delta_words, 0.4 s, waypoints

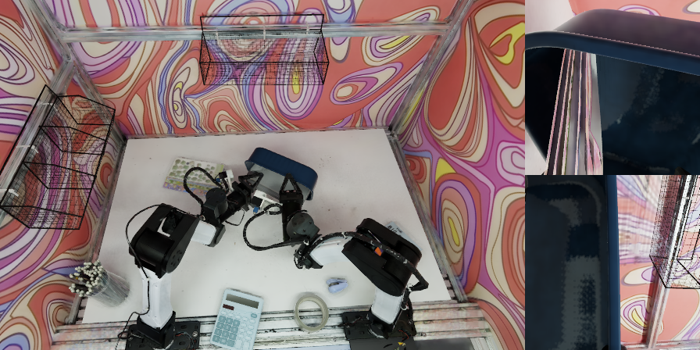R 78 729 470, -3 -13 99, -4 -99 -13, 6. L -12 810 506, 72 5 69, 1 -100 7, 64. Camera 937, 0 83 55, 100 0 0

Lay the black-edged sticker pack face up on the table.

R left 6 down 10 near 2 tipright 2 close 6 L right 2 up 14 away 4 tipaway 3 tipright 1 open 1
